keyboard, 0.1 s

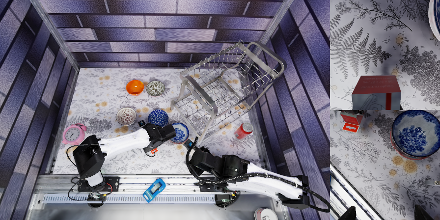R 131 823 183, -40 82 40, 71 0 70, 65. L -65 910 275, -13 97 21, 87 1 50, 33. Camera 980, 1 89 46, 100 -1 0

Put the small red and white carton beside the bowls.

L> d1 f10 w1 x2
